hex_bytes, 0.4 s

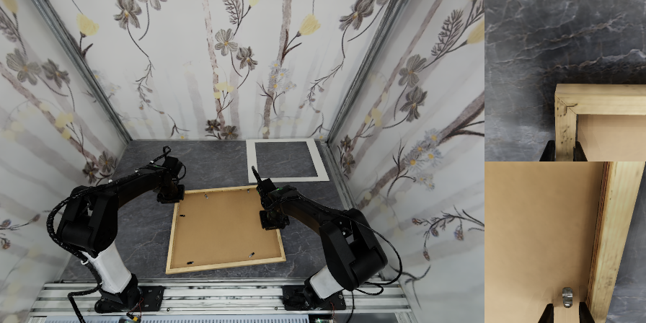R 124 773 297, 0 100 1, 99 0 13, 17. L -287 775 413, -2 99 13, 100 0 10, 13. Camera 803, 0 77 64, 100 -1 0

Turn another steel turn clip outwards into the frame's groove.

7F78328057F77FB7F8D39800800800800800800FFF
